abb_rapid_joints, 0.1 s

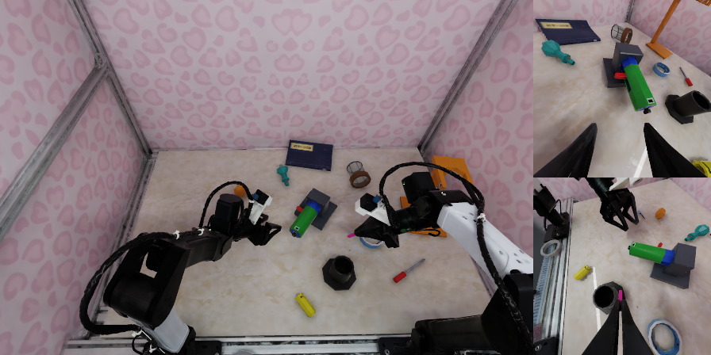R joints 2 81 61 -58 -48 -67, 262 -169 176, 10 75 -66, 97 -22 -11, 4. L joints -22 94 39 18 33 5, 340 69 96, 42 -76 -50, -76 -60 27, 62. Camera -108 85 871, 63 -1 -78, -1 -100 0
T_ROB_R: MoveAbsJ [2.5,80.7,60.9,-58.4,-47.7,-66.7], vmax, fine, tool0;
T_ROB_R: g_MoveTo 3.9;
T_ROB_L: MoveAbsJ [-21.8,94.0,39.3,18.5,33.3,4.5], vmax, fine, tool0;
T_ROB_L: g_MoveTo 61.8;

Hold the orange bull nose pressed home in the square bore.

T_ROB_R: MoveAbsJ [2.2,81.4,59.6,-59.0,-47.9,-66.5], vmax, fine, tool0;
T_ROB_R: g_MoveTo 0.0;
T_ROB_L: MoveAbsJ [-20.9,95.5,47.7,6.9,21.2,-1.4], vmax, fine, tool0;
T_ROB_L: g_MoveTo 62.4;
